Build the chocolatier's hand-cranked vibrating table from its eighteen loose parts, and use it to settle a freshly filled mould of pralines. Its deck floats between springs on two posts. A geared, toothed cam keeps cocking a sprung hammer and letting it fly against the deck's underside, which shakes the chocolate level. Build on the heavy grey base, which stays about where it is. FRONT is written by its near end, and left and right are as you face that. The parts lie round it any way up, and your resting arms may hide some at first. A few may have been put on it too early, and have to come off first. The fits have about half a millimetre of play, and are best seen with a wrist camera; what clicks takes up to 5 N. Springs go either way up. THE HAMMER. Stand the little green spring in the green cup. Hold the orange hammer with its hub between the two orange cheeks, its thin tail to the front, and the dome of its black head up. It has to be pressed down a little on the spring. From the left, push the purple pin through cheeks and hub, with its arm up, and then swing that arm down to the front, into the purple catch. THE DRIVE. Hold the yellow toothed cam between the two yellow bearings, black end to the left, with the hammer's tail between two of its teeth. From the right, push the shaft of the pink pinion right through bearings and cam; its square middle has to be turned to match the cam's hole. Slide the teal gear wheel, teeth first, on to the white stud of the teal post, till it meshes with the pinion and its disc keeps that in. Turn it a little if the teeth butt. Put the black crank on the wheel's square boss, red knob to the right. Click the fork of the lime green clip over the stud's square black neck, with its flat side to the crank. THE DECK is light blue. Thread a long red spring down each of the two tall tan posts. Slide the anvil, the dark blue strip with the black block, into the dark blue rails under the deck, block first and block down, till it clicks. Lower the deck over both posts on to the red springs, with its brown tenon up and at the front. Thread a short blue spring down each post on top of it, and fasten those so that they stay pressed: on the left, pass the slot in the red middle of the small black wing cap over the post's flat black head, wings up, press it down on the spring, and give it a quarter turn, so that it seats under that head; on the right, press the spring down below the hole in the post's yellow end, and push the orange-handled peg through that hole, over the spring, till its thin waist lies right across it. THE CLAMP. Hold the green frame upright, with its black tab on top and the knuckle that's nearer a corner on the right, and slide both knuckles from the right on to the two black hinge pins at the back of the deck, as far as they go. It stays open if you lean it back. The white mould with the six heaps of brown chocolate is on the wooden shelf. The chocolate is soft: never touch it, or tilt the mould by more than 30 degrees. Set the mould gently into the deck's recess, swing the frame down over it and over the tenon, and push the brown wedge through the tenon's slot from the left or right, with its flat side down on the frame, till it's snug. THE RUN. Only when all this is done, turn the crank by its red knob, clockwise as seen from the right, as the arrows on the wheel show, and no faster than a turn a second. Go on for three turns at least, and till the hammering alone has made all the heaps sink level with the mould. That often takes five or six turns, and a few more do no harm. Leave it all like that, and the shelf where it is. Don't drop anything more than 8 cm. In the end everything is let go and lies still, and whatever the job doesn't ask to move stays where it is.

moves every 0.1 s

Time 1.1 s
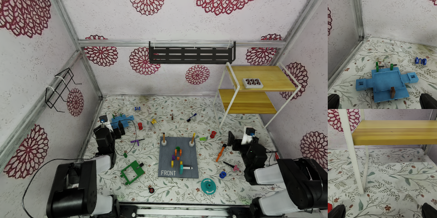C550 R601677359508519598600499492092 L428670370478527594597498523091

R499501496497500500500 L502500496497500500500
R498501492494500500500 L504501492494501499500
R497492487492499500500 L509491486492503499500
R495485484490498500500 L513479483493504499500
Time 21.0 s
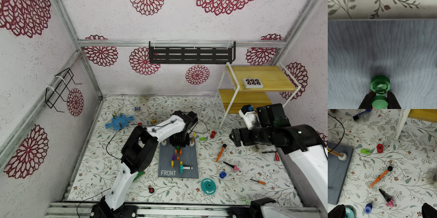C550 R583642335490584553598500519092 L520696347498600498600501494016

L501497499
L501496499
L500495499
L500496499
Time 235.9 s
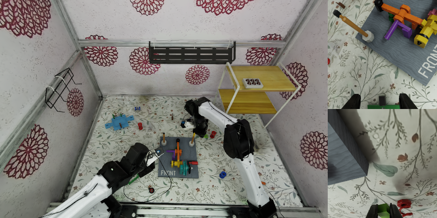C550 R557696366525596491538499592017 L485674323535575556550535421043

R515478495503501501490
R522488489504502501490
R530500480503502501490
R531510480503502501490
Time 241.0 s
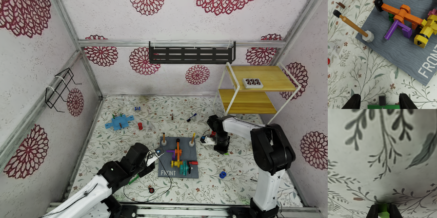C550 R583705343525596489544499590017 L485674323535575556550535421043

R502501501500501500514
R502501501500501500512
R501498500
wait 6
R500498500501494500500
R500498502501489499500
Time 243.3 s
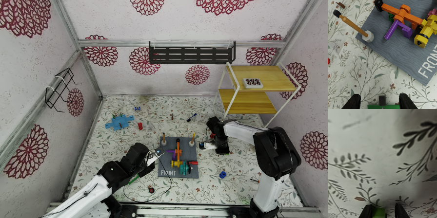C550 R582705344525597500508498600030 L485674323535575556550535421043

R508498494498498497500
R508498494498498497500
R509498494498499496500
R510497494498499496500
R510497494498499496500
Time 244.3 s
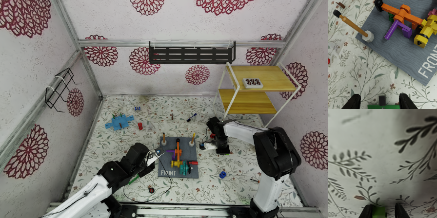C550 R583705344526597500507498600030 L485674323535575556550535421043

R507498494498499498500
R506498494
R506498494
R506498495
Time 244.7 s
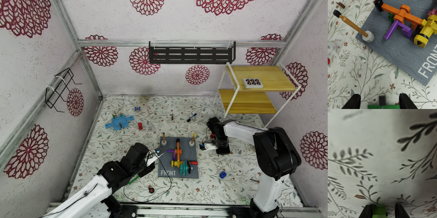C550 R583705344527596500506498600030 L485674323535575556550535421043

R505498495
R505498495499500499471
R505498495499500499471
R504498497500500499488
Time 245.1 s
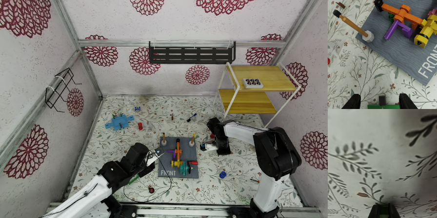C550 R584705343528596499506499600013 L485674323535575556550535421043

R501498498500500501488
R501498498499500501488
R501498498
R501497498
R501498498
R501498498
R501498498
R501498498
R501498498
R501498498
R501491495
R500485492497501501490
R496478491497501506490
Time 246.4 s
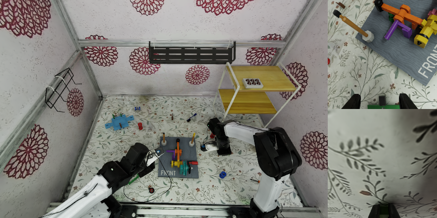C550 R585705342529596497506501600013 L485674323535575556550535421043

R489471492499501510490
R478467495502500518490
R470467496504500524490
R466470493504499528490
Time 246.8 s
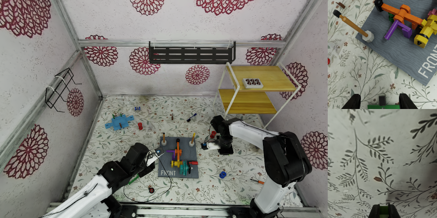C550 R581698340516599498507501600013 L485674323535575556550535421043

R465474488502499530490
R464476486502498531490
R463475488503498532490
R462474489504498533490
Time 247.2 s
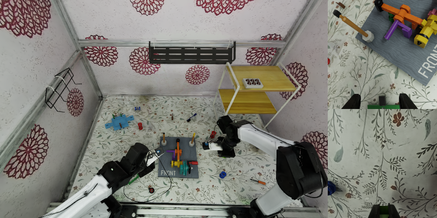C550 R574694334490600498507503600013 L485674323535575556550535421043

R461472491505498533490
R460471492505498534490
R460470492505498534490
R461469493506498534490
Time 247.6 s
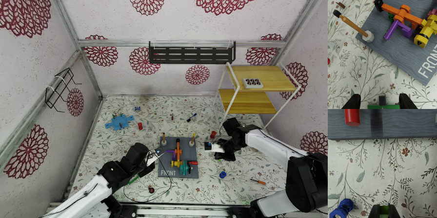C550 R567689329464593499507504600013 L485674323535575556550535421043

R461468493506497534490
R461466493507497534490
R461465493507497535490
R462463493508497535490
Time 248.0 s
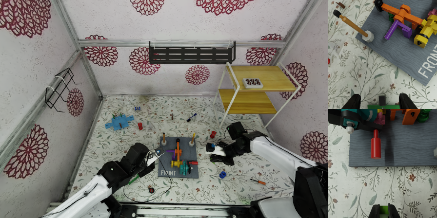C550 R559685324441581501505503600013 L485674323535575556550535421043

R461462493508497535490
R463461493508497535490
R464460491507497535490
R465460490506497535490
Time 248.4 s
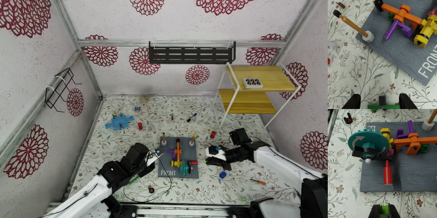C550 R551681320422562504506501600013 L485674323535575556550535421043

R466459490506496534490
R466460490507496532490
R468460492507496531490
R471464496508497527490
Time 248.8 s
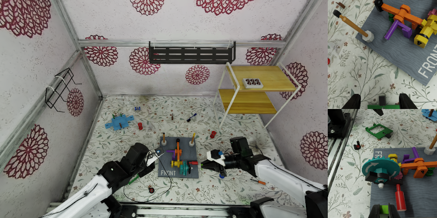C550 R544678315409542505506502600013 L485674323535575556550535421043

R473466501508498523490
R476471504508498517490
R479475505508498513490
R484479505507498509490
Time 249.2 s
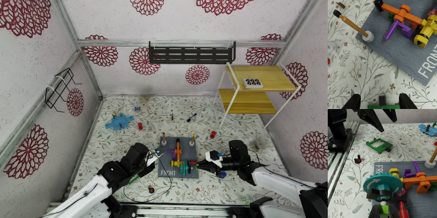C550 R539677314405531506507502600013 L485674323535575556550535421043

R487484504506498507490
R488487504505498506490
R488490502504498505490
R489491500503497504490
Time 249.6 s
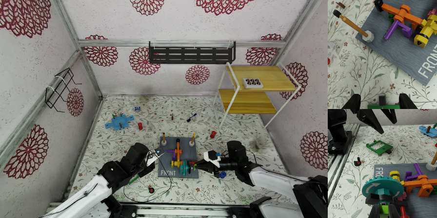C550 R537677315405529506507503600013 L485674323535575556550535421043

R490490499503497504490
R492488500504497504490
R493487501505498504490
R494486501505498504490
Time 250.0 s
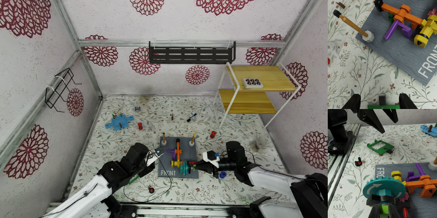C550 R536678314405529505507504600013 L485674323535575556550535421043

R494487501505498504490
R494487501505497504490
R494487501505497504490
R494488500504498503490
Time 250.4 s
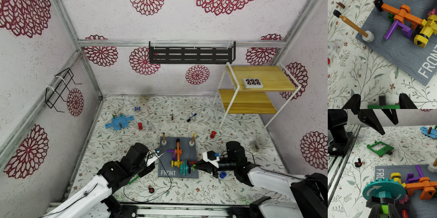C550 R536677314404528505506503600013 L485674323535575556550535421043

R495489501503498503490
R497491501503499502490
R498492502503499502490
R499493502
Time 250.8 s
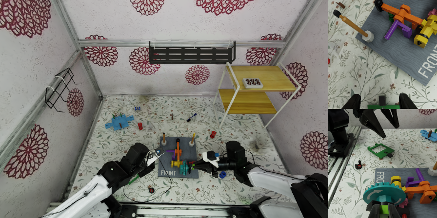C550 R535676314404527505505501600013 L485674323535575556550535421043

R499495501
R500497501
R500499500
hold
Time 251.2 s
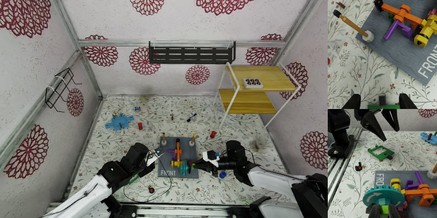C550 R535675314404526504504500600013 L485674323535575556550535421043

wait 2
R499501501
R498503501500500499490
R497505501
R496507500
R496509500498501498490
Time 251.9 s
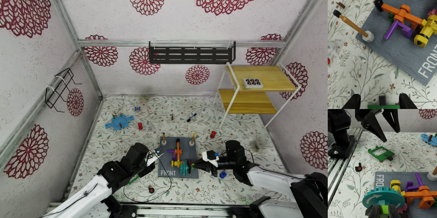C550 R534675315403525504504499600013 L485674323535575556550535421043

R497509501498501498490
R498509502498502497490
R498510502498502497490
R498509502498502498490
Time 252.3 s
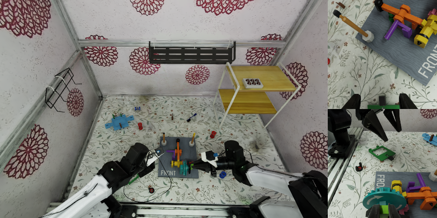C550 R533675314403526503503499600013 L485674323535575556550535421043

R498510502498502498490
R499510503498502498490
R500510502499502498490
R500510501499502498490
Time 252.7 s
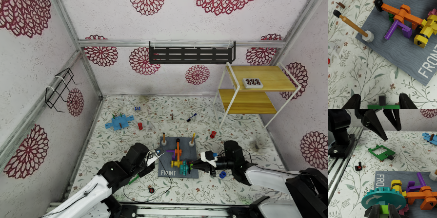C550 R533676315403526503503499600013 L485674323535575556550535421043

R500510501499502498490
R501511502499503498490
R501511503499503498490
R502512502499503498490
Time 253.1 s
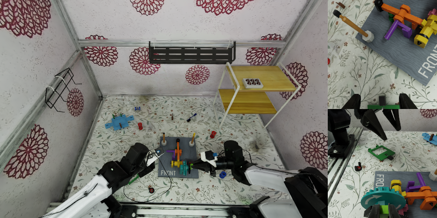C550 R533676315403526503503499600013 L485674323535575556550535421043

R502512502499503498490
R502512502499503497490
R502513502499503497490
R503513502499503497490
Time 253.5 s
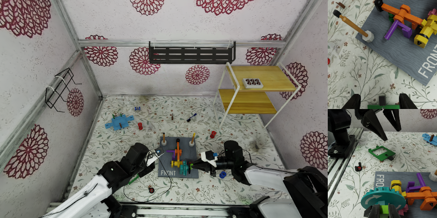C550 R533676315403525502502499600013 L485674323535575556550535421043

R503514502498503497490
R502515501498503497490
R502517501498503497490
R501518500498503496490
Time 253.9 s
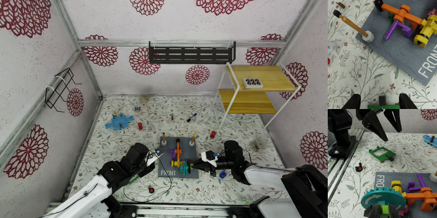C550 R533676315403523502501499600013 L485674323535575556550535421043

R501520499498503496490
R500522499498504495490
R500523500497504495490
R500500500500500500490
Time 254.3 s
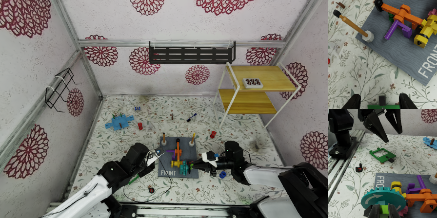C550 R533676315402522501500497600013 L485674323535575556550535421043

hold
hold
hold
R500502500
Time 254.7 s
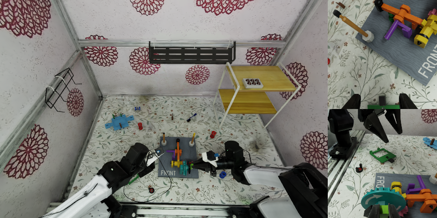C550 R533676315402522501500497600013 L485674323535575556550535421043

R500502500
R500502501
R500502501
R500502500
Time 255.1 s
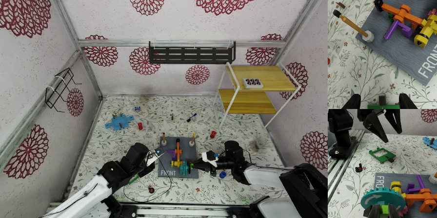C550 R533676315403522501501497600013 L485674323535575556550535421043

R500502500
hold
R501500499498502497490
R501499498496504493490
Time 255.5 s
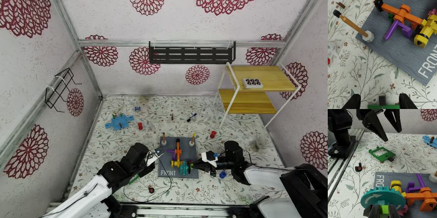C550 R533676315403524502502498600013 L485674323535575556550535421043

R501498499497504494490
R501501500497503495490
R502507500496502496490
R502507499496501497490
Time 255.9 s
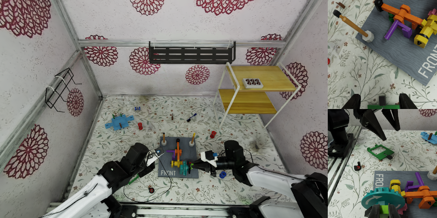C550 R533675315404528505504499600013 L485674323535575556550535421043

R501503500
R501501500
hold
hold
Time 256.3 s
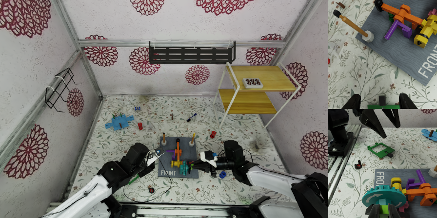C550 R533676314404529504505500600013 L485674323535575556550535421043

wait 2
R501501502
R501503503500501502490
R499504502
R498504500500499502490
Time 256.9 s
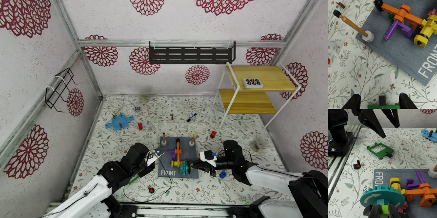C550 R533677315404528505505499600013 L485674323535575556550535421043

R499504498
R500505497
R500505497
R501506497
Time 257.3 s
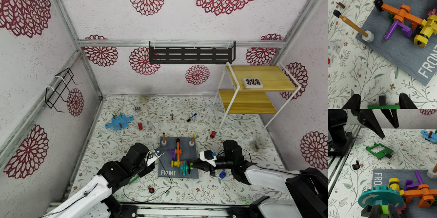C550 R533677316404528504504499600013 L485674323535575556550535421043

R501507497
R501508497
R501508498
R502509498
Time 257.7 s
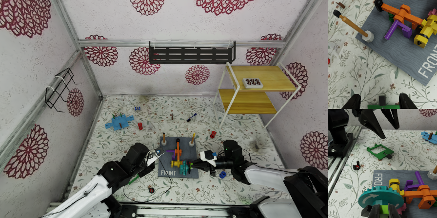C550 R533677316404526504503499600013 L485674323535575556550535421043

R502509499
R503510499
R503510499
R503511499498502498490
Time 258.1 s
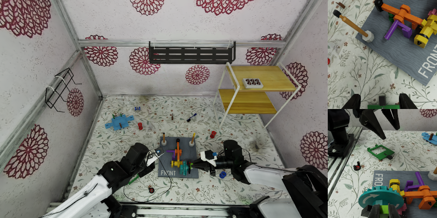C550 R533677316403526503503499600013 L485674323535575556550535421043

R503511498498503498490
R504512498498503498490
R503513498498502498490
R502515497498502498490
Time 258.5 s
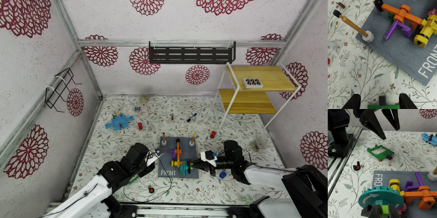C550 R533677316403525503503498600013 L485674323535575556550535421043

R501517497498502498490
R501518497497502497490
R500520497496502496490
R500500500500500500490
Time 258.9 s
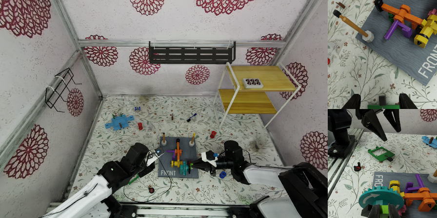C550 R533677315403523502501497600013 L485674323535575556550535421043

hold
hold
hold
R501500498498502497490
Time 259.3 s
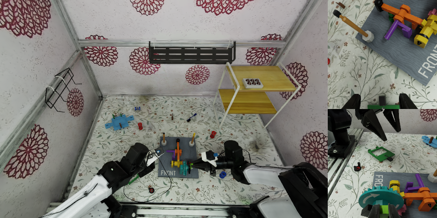C550 R533677316403523502502497600013 L485674323535575556550535421043

R501499496496503495490
R501499496496503496490
R501501497497502497490
R501505499497501498490
